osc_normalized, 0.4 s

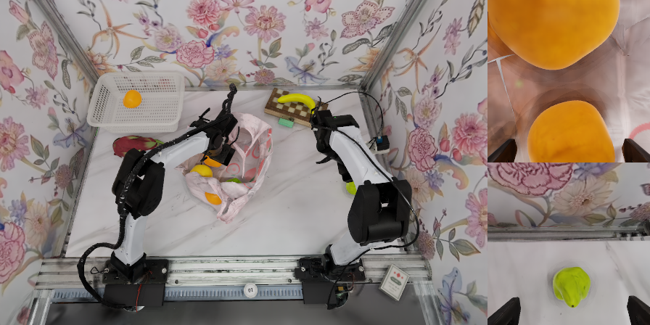R 285 -396 181, -1 -75 -66, -100 0 1, 89. L 402 73 54, 32 8 -94, -39 -90 -21, 90. Camera -89 -37 931, 46 0 -89, -1 -100 -1

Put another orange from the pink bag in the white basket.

[0.000, 0.000, 0.000, 0.000, 0.000, 0.000, -0.89, -0.004, 0.001, -0.001, 0.005, 0.003, 0.000, -0.62]
